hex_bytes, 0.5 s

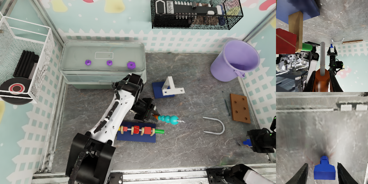R 635 708 46, 22 98 1, 2 1 -100, 50. L 123 604 142, 76 58 -28, 40 -8 91, 18. Camera 750, 6 91 40, 100 -7 0

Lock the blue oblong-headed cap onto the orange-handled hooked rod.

7FB8007FB7FB7FB7FC74C800800800800800800FFF
